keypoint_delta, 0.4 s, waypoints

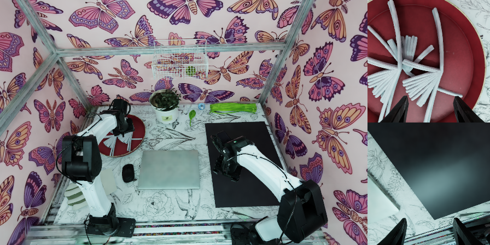R 172 773 312, -1 100 0, 89 1 -45, 60. L -334 792 580, -15 91 38, 94 1 33, 59. Camera 881, -1 78 62, 100 2 0

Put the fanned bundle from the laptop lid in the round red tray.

R500500500496500502504500498 L507482478493479537485481534
